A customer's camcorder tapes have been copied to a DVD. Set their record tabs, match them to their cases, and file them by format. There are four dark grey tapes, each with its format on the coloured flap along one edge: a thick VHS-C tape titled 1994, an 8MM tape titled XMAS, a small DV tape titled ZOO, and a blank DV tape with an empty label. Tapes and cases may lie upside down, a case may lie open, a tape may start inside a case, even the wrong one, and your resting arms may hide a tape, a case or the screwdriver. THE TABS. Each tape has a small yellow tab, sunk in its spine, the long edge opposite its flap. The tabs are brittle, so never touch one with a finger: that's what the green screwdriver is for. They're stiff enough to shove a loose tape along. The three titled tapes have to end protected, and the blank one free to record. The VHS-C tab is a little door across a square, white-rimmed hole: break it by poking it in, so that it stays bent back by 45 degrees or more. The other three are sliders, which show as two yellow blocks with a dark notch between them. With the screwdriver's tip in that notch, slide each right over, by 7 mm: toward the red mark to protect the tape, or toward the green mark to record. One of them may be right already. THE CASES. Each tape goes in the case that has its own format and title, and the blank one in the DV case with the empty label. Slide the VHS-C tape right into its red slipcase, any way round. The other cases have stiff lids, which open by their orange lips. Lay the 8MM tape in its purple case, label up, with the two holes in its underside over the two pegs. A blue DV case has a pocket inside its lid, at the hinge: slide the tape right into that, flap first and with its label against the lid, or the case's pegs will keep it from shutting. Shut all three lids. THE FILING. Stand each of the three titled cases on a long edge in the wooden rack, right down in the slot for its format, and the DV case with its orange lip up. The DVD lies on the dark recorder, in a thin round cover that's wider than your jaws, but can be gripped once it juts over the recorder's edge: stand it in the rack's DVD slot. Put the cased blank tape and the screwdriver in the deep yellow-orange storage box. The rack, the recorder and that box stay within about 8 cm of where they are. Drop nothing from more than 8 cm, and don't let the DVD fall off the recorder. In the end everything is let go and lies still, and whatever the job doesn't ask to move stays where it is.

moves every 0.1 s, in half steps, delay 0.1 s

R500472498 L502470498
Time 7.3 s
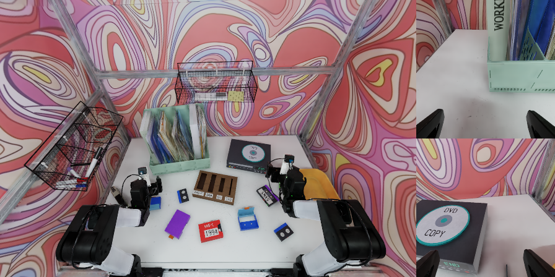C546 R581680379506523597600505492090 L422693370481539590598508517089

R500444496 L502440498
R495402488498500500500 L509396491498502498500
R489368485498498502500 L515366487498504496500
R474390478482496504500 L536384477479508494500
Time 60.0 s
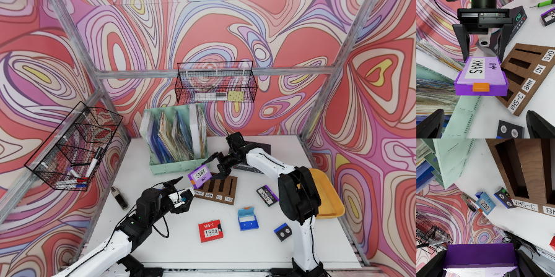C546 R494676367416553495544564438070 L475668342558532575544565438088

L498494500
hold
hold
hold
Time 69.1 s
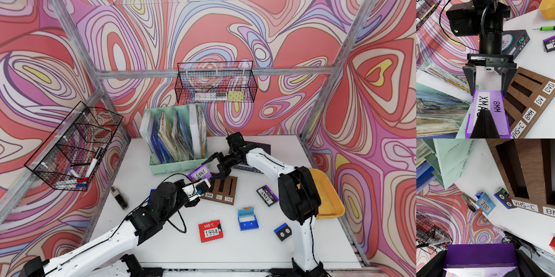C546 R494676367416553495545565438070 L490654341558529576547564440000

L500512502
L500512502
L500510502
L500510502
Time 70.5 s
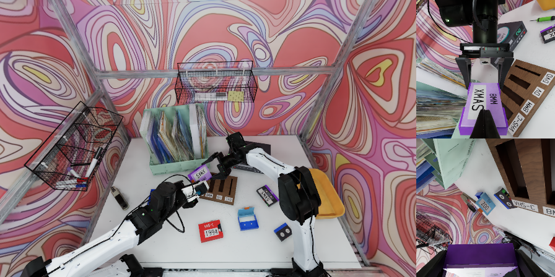C546 R494676367416553495545565438070 L486660342557534575544565438000

L462514499507504493500
L464510499509504493500
L474508502509506493500
L482506506509506493500
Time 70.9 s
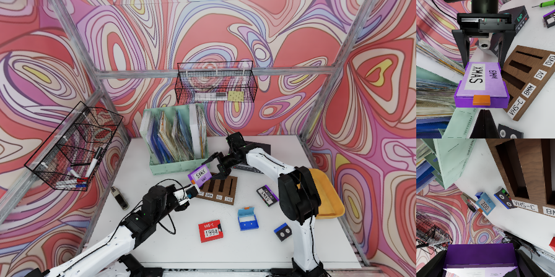C546 R494676367416553495545565438070 L478667343555535576545564438000

L503496512510506495500
L519492514510506495500
L528490518508506495500
L528486520508504495500
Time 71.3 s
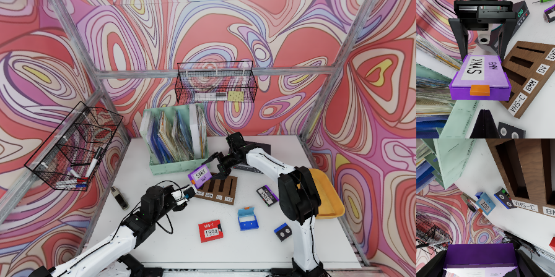C546 R494676367416553495545565438070 L476671345556535575544564437000

L521476516509504493500
L517466511511502493500
L515458507513502491500
L513460507511502493500
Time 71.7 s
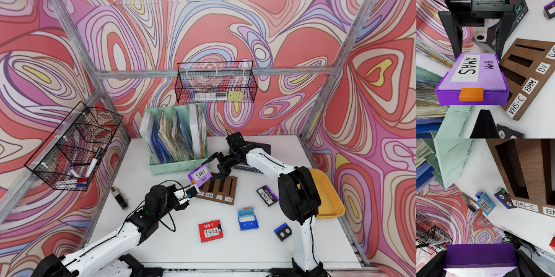C546 R494676367416553495545565438070 L478673346556536575544564436000

L511462507511502493500
L510466505509502493500
L510470505510502495500
L506478501506502495500
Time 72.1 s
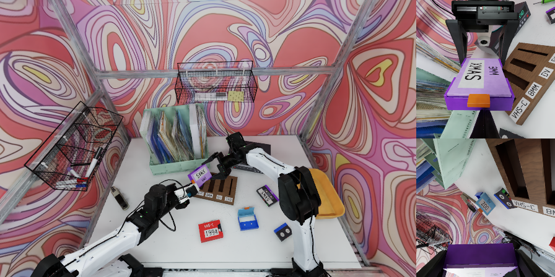C546 R494676367416553495545565438070 L478670347557533575545565438000

L502488502
L500496500
L500496500
hold
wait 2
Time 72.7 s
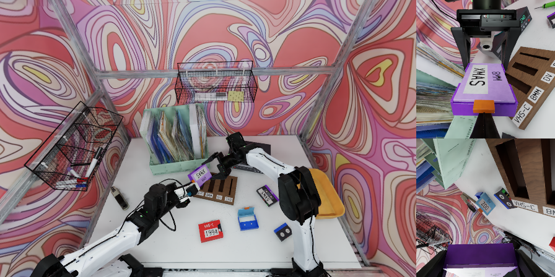C546 R494676367416553495545565438070 L479669347558531575545565439000

hold
hold
hold
hold
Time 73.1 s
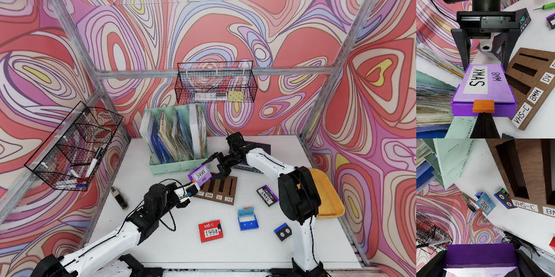C546 R494676367416553495545565438070 L479669347558531575545565439000

L506494497
L512486497502500502500
L514482497
L514486497
L512494497496496504500
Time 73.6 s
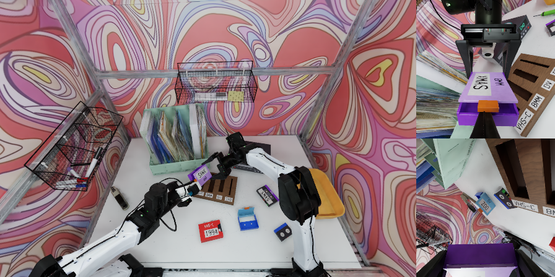C546 R494676367416553495545565438070 L482664346560527575545567440000

L512500497495496506500
L516500499495496506500
L518502500494494505500
L522504504492494505500
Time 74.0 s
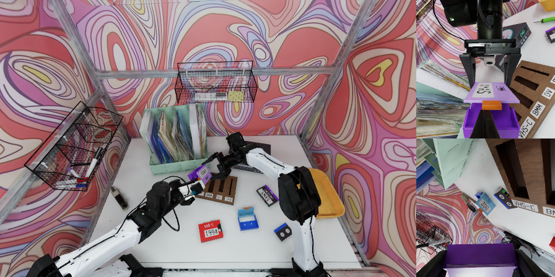C546 R494676367416553495545565438070 L486659346561525575544568441000

L523510506491492507500
L523512508489492507500
L525512510489492507500
L529512512489492507500
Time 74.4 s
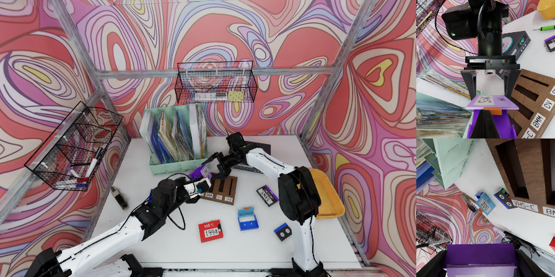C546 R494676367416553495545565438070 L491656346562525574543568441000

L533514515491492507500
L538514519491492507500
L540516523491492507500
L543518528491492507500
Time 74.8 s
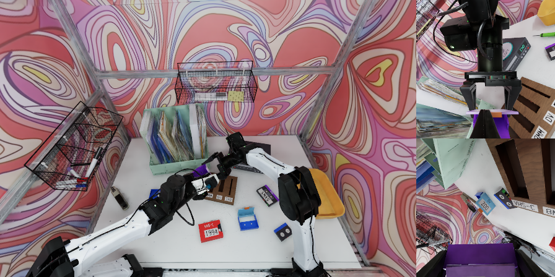C546 R494676367416553495545565438070 L499652347562525574543568441000

L543522532491490507500
L537528533491490507500
L533530531490492505500
L525530530492492505500
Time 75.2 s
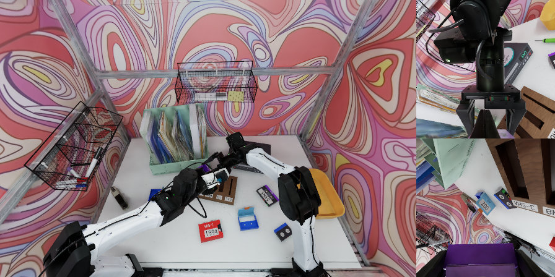C546 R494676367416553495545565438070 L507651352562527574543568440000

L523528528492492505500
L514524519494494505500
L505524512494494503500
L499524506494494503500
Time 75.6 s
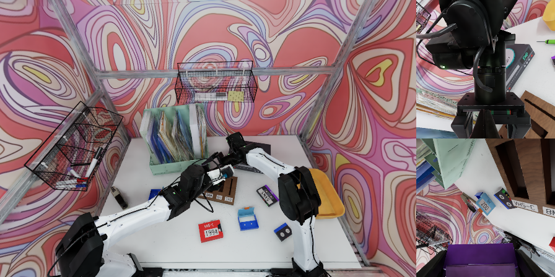C546 R494676367416553495545565438070 L511652355561528574543567440000

L497524506494494505500
L483518487494494505500
L467512469494494505500
L453506450494496505500
L442502439494496505500
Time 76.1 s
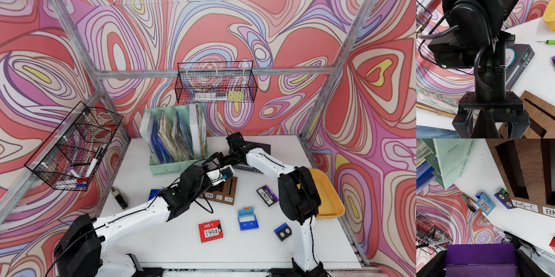C546 R494676367416553495545565438070 L509650352561527575544567440000

L456512458494496505500
L472530478491494509500
L486548495489494511500
L488554497487496513500
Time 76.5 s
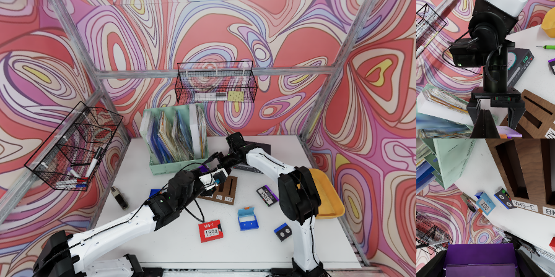C546 R494676367416553495545565438070 L505645347561523575546567442000

L490548497489496511500
L490546497491496511500
L492540499493496509500
L496526498495498506500
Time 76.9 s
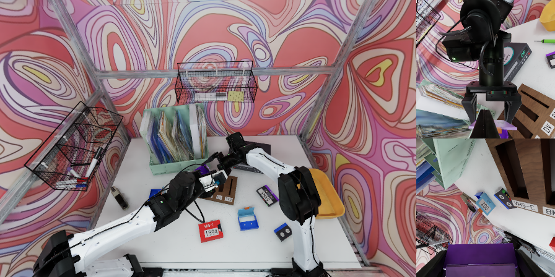C546 R494676367416553495545565438070 L504649347559528575544567440000

L500512500
hold
hold
hold
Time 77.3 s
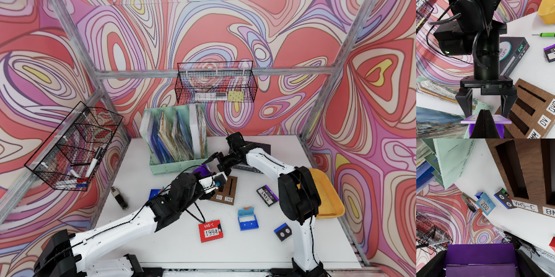C546 R494676367416553495545565438070 L503652347558531575543567439000

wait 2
L486500495
L469502489
L459512490
L455508494
L462510507
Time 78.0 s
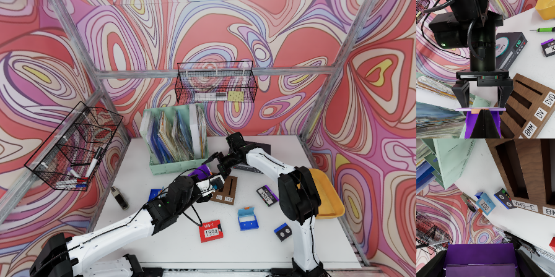C546 R494676367416553495545565438070 L499655345557533575543566439000

L473512512504502496500
L494504521506504495500
L510496525508506495500
L527492528510506495500
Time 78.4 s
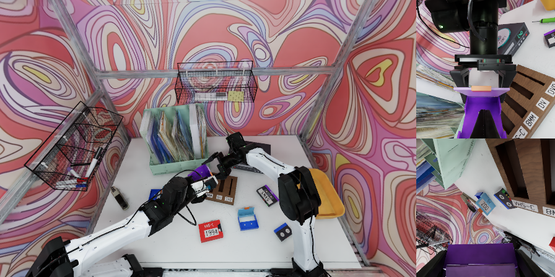C546 R494676367416553495545565438070 L495660347556534575544565438000

L532488527508506495500
L538472527510504495500
L542454526511504493500
L545448528513504491500
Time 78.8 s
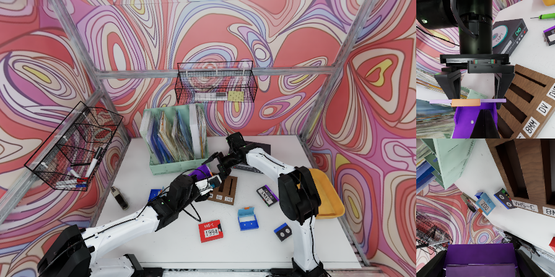C546 R494676367416553495545565438070 L500663351556536574542565437000

L544454526511502493500
L542460526511502493500
L538462527509502493500
L534464527509502493500
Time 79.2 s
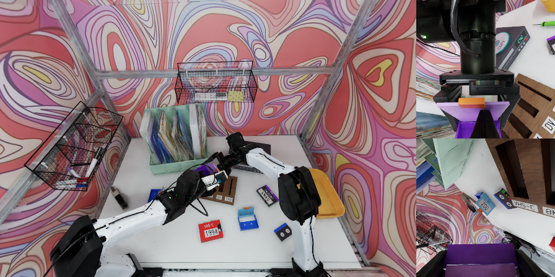C546 R494676367416553495545565438070 L505662354557535574542565437000

L534466527509502493500
L526466520509502493500
L517466513509500493500
L511466509509500493500
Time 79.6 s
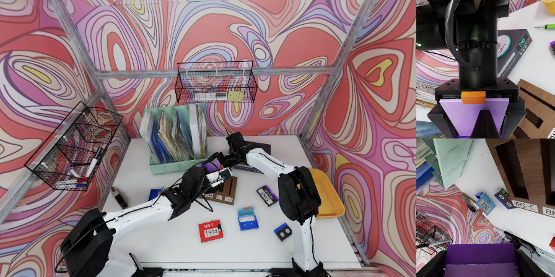C546 R494676367416553495545565438070 L508662357557535574542565437000

L511466509509500493500
L495460490507502493500
L479454472507502493500
L464448453507502493500
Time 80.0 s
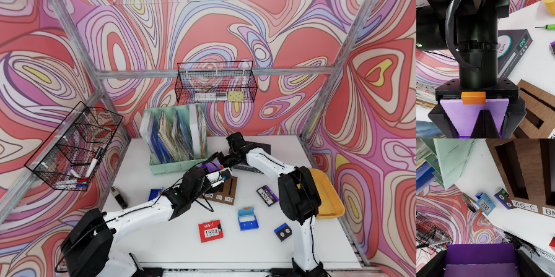C546 R494676367416553495545565438070 L509661357557534574542566438000

L453454440506500495500
L462476455
L476502476
L487518493495498506500
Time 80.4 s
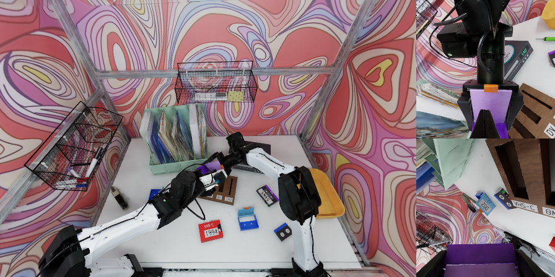C546 R494676367416553495545565438070 L504651350560527576545567441000

L490524495495500506500
L492518495496500504500
L492514497
L494510497
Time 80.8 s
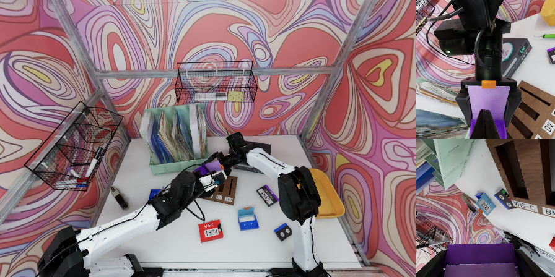C546 R494676367416553495545565438070 L503653349559529575544567440000

L496502496
L498498496
L498494498
L498494500
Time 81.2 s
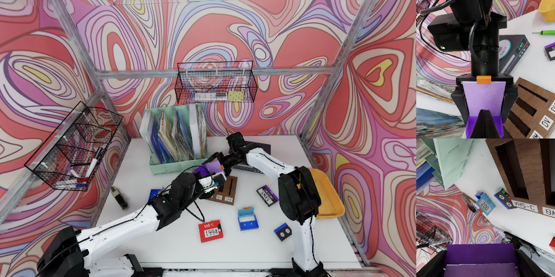C546 R494676367416553495545565438070 L503655349559531575543566439000

L500494500
hold
hold
L471494517500492502500
L443490535498482502500
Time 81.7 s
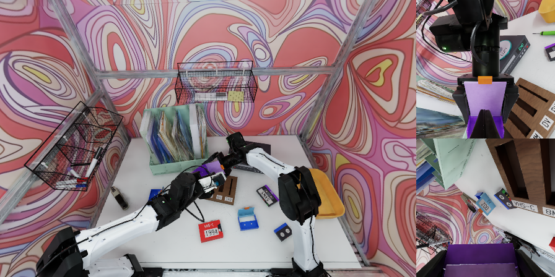C546 R494676367416553495545565438070 L503654349559530575543566439000

L400486551496470504500
L377484559493464507500
R494498476510488495490 L362484552491462509500
R486498455519476488490 L355484545489460509500
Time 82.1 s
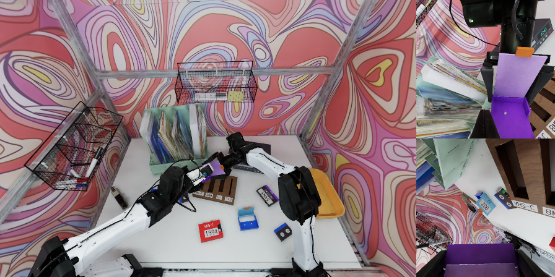C546 R494676367416553495545565438070 L487652356546532583552566446000

R485496425532460481490 L354480531489460507500
R483488401544446476490 L353478521489460507500
R494476388554436475490 L352480507489460507500
R506464387558430475490 L349484497486458505500
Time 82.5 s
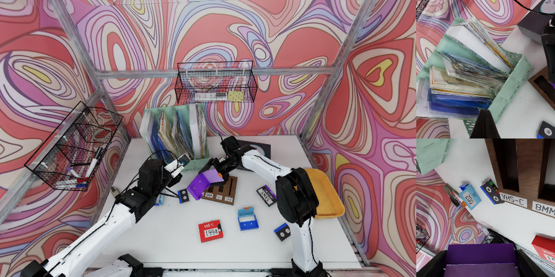C546 R491679356422561485560566455070 L462649362524538590562565456000

R522460388558426477490 L354488483486458505500
R530464389556422477490 L357488472486458505500
R539468390552418479490 L383490468486464503500
R543468394550416480490 L403492468488470503500
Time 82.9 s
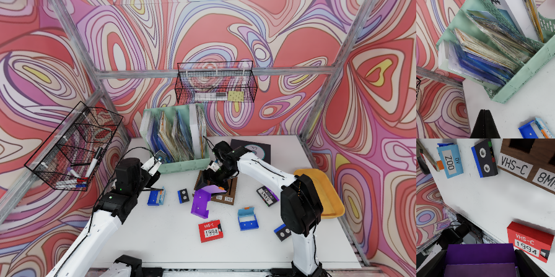C546 R491676338436572474576565497070 L438647359501542591570565469000

R542472408551416482490 L444494479490482503500
R541474418551414486490 L473498488494492501500
R533484439551414488490 L492494497
R524490454551414490490 L496490502
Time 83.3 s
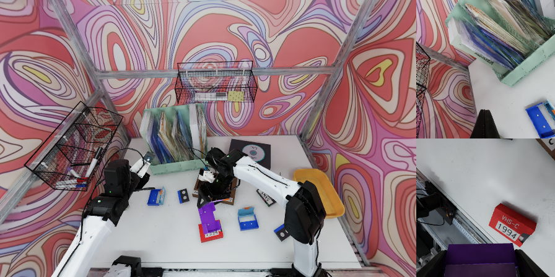C546 R494675322456584468569555547070 L428647355492547588572564472000

R514498471553414491490 L496488502
R505504484554414493490 L496486504
R499512490551414491490 L496488504
R494518497549416490490 L498492504
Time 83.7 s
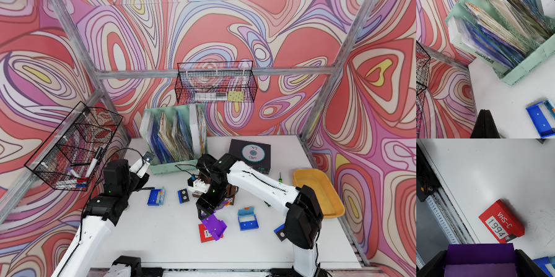C546 R493675318467590472546541579070 L428647355492547588572564473000

R492526499547416488490
R492526499547414486490
R490522501547414486490
R486516503547412486490
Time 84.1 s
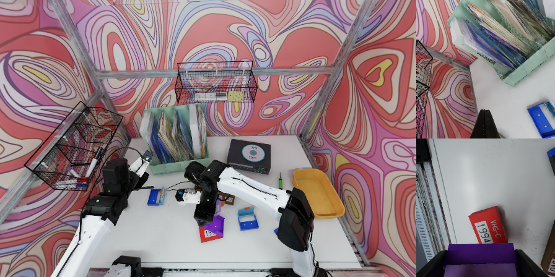C546 R489680315481597483505518598070 L428646356492546588572564473000

R486514505545412486490
R484514505545412484490
R484512503545412482490
R480510504545412482490
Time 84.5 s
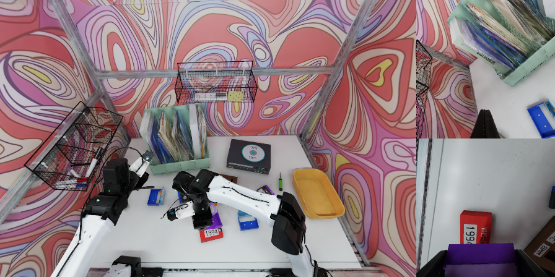C546 R486682313489599493468503595070 L428646356492546588572564473000

R478506504542412480490
R476504504542412478490
R474502504542414476490
R476500502542414474490
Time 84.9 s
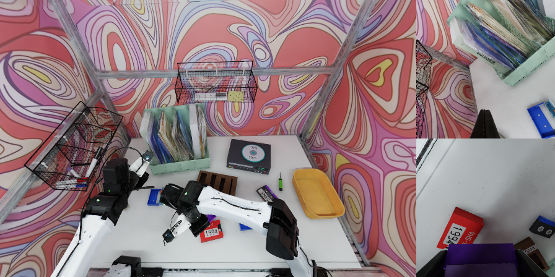C546 R481684311495600508431491572070 L428646356492546588572564473000

R476500500542414472490
R474498498542414470490
R470518501542416470490
R468538501542418470490
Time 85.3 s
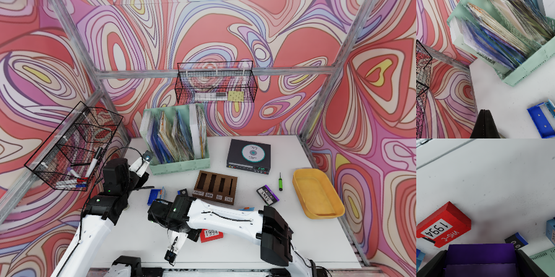C546 R475686307498597524405491530070 L428646356492546588572564473000

R479572508532442475490
R493602515524464480490
R502594520519482486490
R500570520515490493490
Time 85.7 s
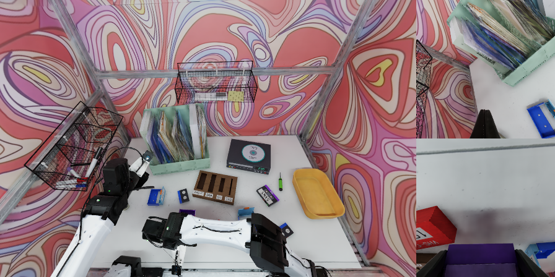C546 R472697306499595531400497506070 L428646356492546588572564473000

R494542521514496499490
R496532518512498499490
R504532518512498495490
R509534515511498493490
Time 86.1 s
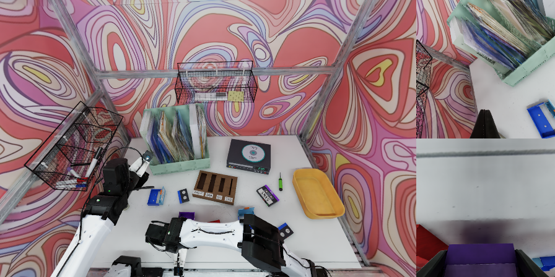C546 R471705306497594533400496504070 L428646356492546588572564473000

R513524515511498491490
R513514513509500491490
R513506513509500491490
R513504513509500491490
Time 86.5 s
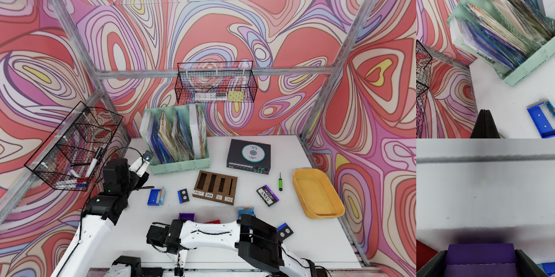C546 R470708307497594533400495504070 L428646356492546588572564473000

R513504513509500491490
R515504513509500491490
R513504511509500491490
R511502507505500494490
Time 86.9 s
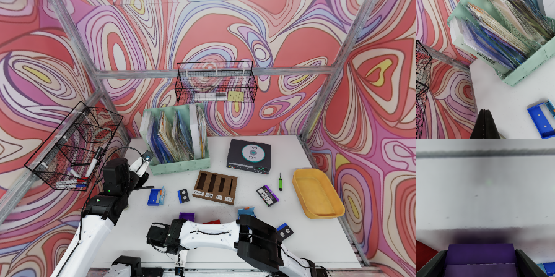C546 R471708308498594535400496504070 L428646356492546588572564473000

R510500503504498496490
R506500499
R506500499
R502498498
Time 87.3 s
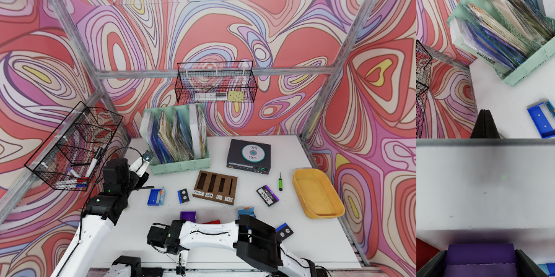C546 R472709309500593537400499503070 L428646356492546588572564473000

R502496498
R498494498
R498494498
R498494498
R498494498
R498494498
R498494498
R498494498
R498496498
R498496498
R498494498
R498494498
R498494498
R498496498500500500521
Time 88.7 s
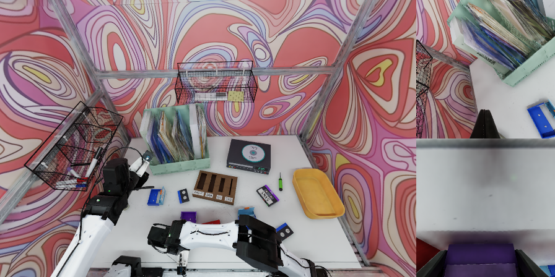C546 R472709309501593537400500503070 L428646356492546588572564473000

R498496498500500500521
R498498500500500500519
hold
hold
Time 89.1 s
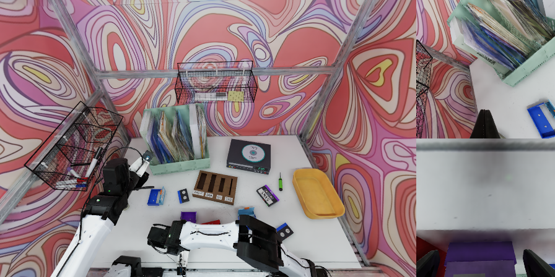C546 R472709308501593537400500503089 L428646356492546588572564473000

hold
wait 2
R496488500
R498478496
R499464492
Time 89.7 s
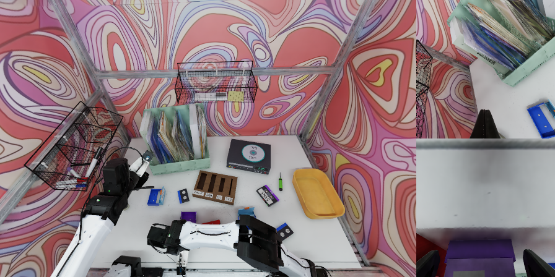C546 R472708308500593537400499503089 L428646356492546588572564473000

R501454488
R503442484
R505438484
R513440483
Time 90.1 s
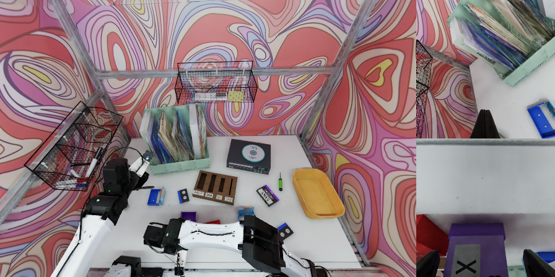C546 R471699307499593538400498501089 L428646356492546588572564473000

R519442484
R529440483
R535436485
R545424484498504498500
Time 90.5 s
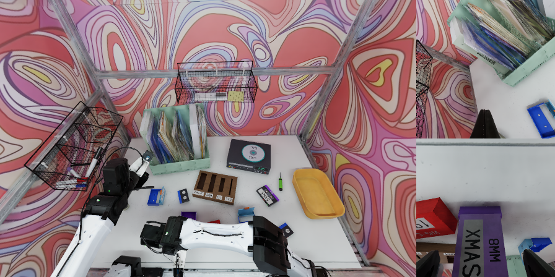C546 R473690304499593537400498501089 L428646356492546588572564473000

R553414485498506500500
R559412507497516506500
R561416527495526512500
R555432555492540521500
